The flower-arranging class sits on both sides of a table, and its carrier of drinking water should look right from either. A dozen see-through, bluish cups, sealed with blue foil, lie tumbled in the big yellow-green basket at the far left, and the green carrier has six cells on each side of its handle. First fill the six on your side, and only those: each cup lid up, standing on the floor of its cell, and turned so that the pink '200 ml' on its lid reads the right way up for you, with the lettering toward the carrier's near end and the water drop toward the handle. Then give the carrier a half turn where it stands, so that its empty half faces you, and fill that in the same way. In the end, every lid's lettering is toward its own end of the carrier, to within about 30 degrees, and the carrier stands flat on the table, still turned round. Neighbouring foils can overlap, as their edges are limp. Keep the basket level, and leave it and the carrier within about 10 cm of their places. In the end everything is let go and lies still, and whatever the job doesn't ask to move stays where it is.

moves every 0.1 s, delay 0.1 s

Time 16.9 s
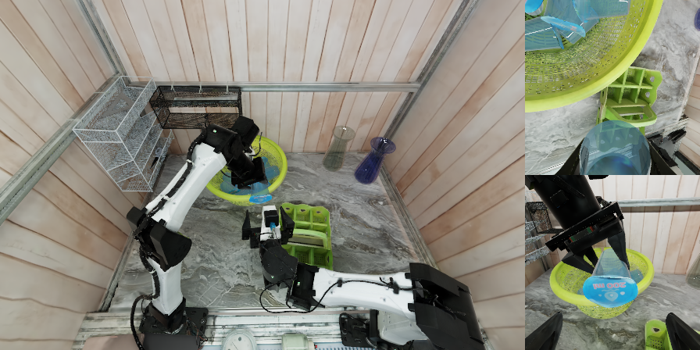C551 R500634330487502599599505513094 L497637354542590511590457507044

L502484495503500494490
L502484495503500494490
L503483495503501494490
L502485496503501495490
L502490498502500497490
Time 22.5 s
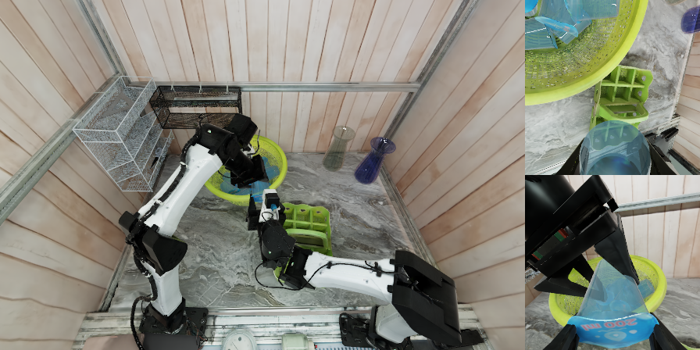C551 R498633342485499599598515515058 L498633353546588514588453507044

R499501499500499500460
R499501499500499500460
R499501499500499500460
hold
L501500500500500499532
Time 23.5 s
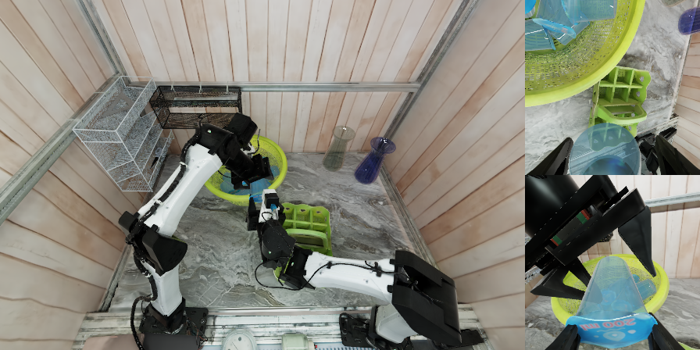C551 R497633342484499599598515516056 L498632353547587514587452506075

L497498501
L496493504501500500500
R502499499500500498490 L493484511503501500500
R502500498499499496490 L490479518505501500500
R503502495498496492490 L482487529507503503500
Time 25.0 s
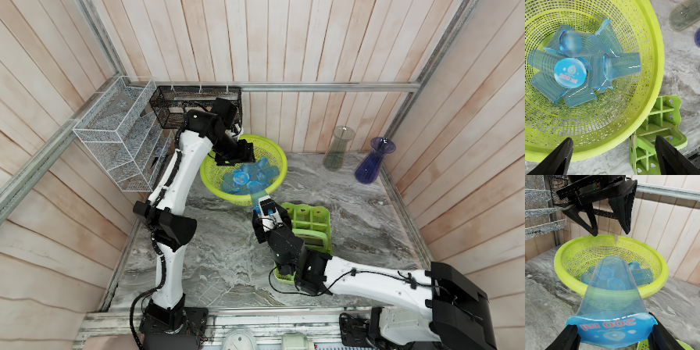C551 R499639336469515594593487533056 L482634376536589528593468482075

R505505489497491483490 L482534527510509517500
R506505488497490481490 L484527524512509516495
R507506487497488479490 L486524522515509516495
R508506484496486477490 L487521516513508515500
R509505483496485477490 L490511513513507512500
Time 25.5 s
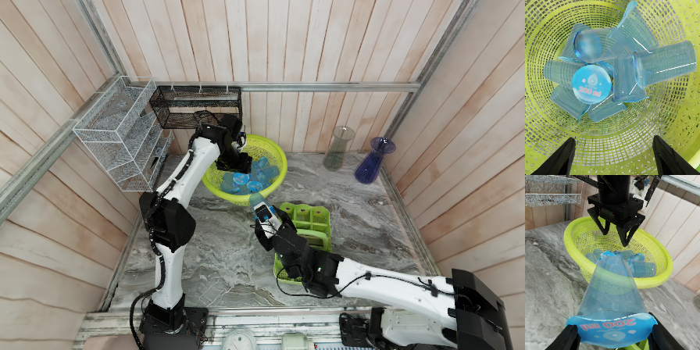C551 R501642332461527588583469546056 L477653381521594527594488470071

R508505483497485476490 L495493513513504507500
R508504483497484476490 L497485509511503503500
R508501483497484476490 L498483506509501502500
R508496483498483478490 L497485504506501502500
R507491484499483479490 L497489502505500502500
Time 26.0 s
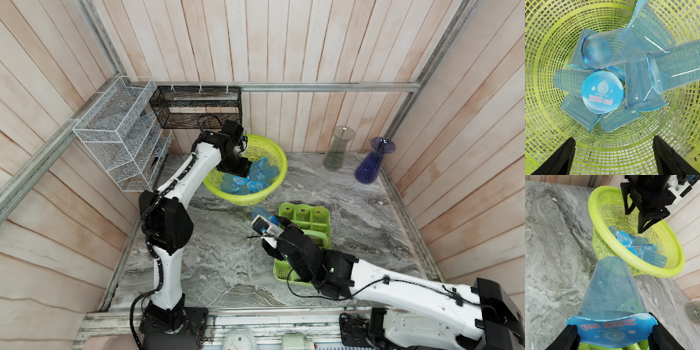C551 R504648325456545578561450562056 L476656384516593533593496465071

R508491483499482479490 L497490501504500502500
R509492483499482479490 L498490501504500501500
R510492483498481479490 L498492500
R512492483498481479490 L499497500
R512492483498481480490
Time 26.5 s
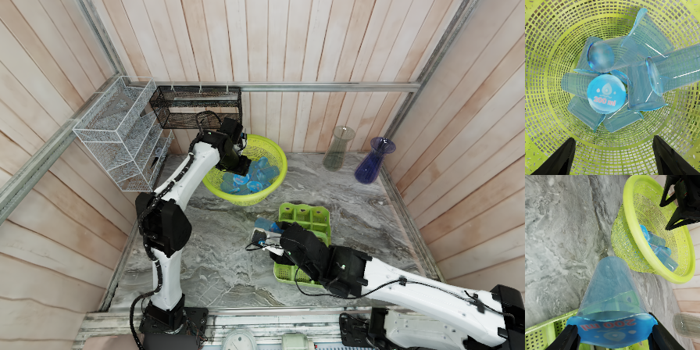C551 R507649319455559567532441574056 L475653384515592537593499464071

R513492482499480480490 L500504500
R514493482499480480490 L500503500
R515493482498479480490 L500502500
R515493483498479480490 L500503500
R516493483498479480490 L500502500
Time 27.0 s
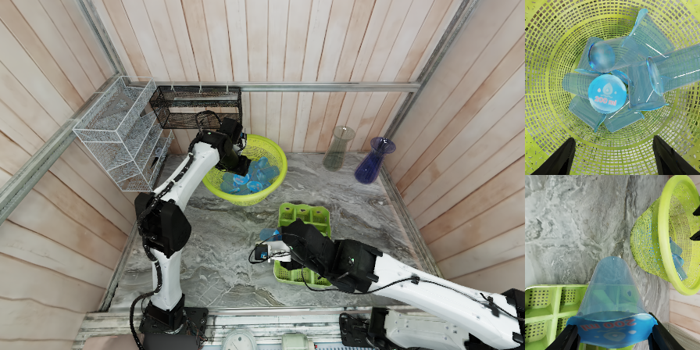C551 R511649314457572554500439580056 L475653384515592537593499464071

R517495483497478480490 L500502500
R518498484497478480490
R518500485496478479490 L500502500
R518503486495478478490
R518504487495477478490
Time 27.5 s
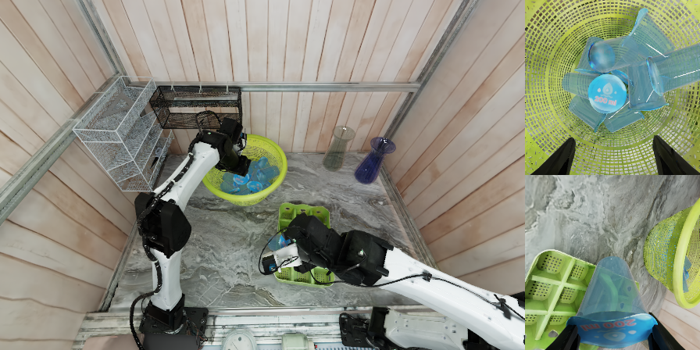C551 R516648310463582543468445577056 L475653384515592537593499464071

R520505489494477478490
R521505489494477479490
R521505492494477479490
R521506493493477479490
R522508496493477478490
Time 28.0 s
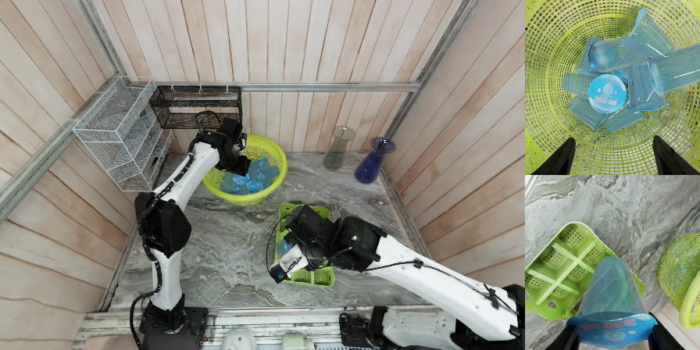C551 R521651309475591532439459568056 L475653384515592537593499464071

R523510499492477478490
R524512502492478477490
R524512504492480479490
R521508501493483482490
R520506501494486485490
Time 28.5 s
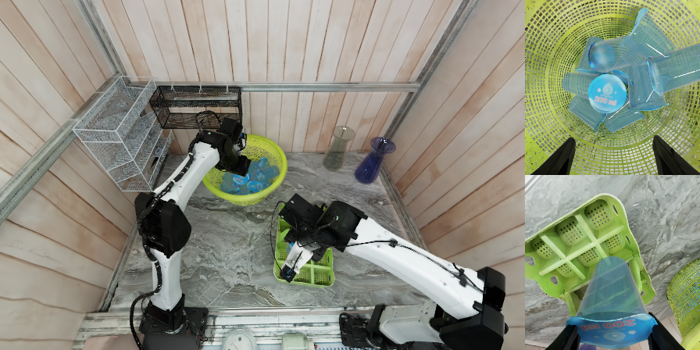C551 R527656313491597522419480555056 L475653384515592537593499464071

R518503500494488487490
R517503501495490488490
R517503500495491488490
R516502499496492489490
R516501500496492490490
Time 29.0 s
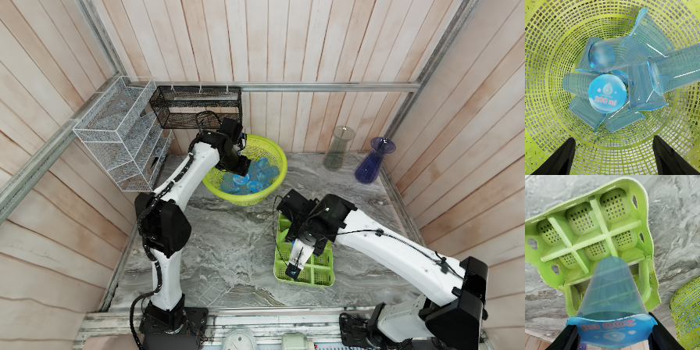C551 R529659316498598518412490546056 L475653384515592537593499464071

R516501500496493490490
R516501499495494490490
R514499497496495491490
R513498495496496493490
R512496494497497494490
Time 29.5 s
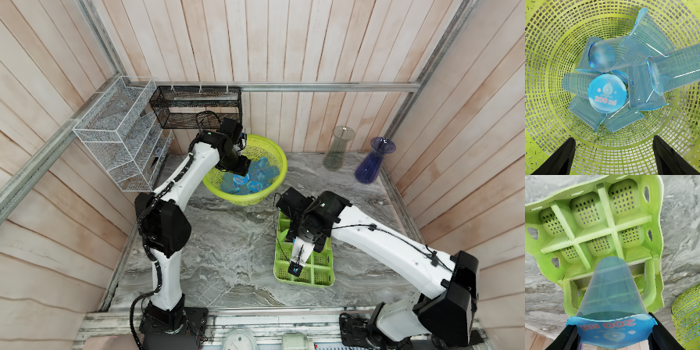C551 R530661318501599517409494542056 L475653384515592537593499464071

R512496493496498494490
R512496493496498494490
R512496493497498494490
R511497493497498494490
R509499493497499495490
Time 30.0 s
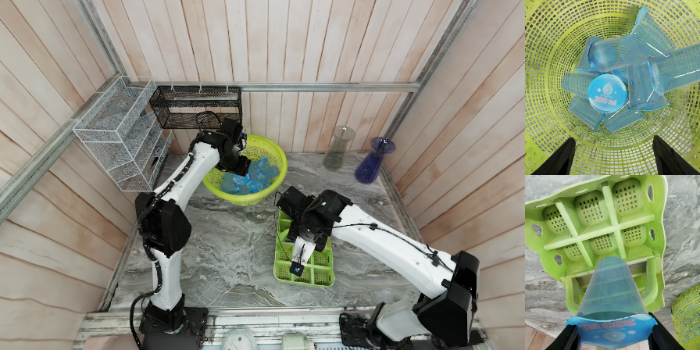C551 R531660318503599516409496541056 L475653384515592537593499464071

R506500495498499497490
R503500497
hold
hold
hold
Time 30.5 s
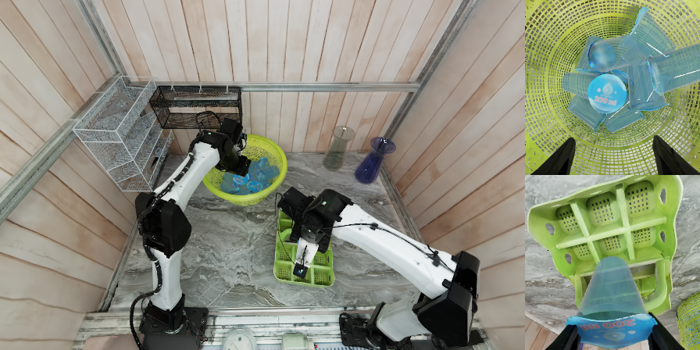C551 R533660316507599514408500540056 L475653384515592537593499464071

hold
R499502500 L502500501500502500500
R499504500 L504500501500504500500
R499508500 L509501503500510501500
R500512499 L514499505501515500500
R500516499 L519496507502520500500
R500518499 L522495506503524499500
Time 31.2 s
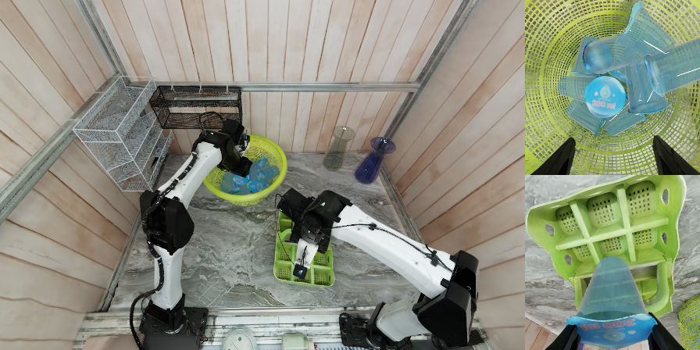C551 R534662316507599514408501540056 L477656386516592535590501457071

R499516501 L525495505503526499500
R498514502 L526496503503528499500
R498512503 L527496501504529499495
R498511503 L526497500504529498495
R498511503 L526496499505529498500
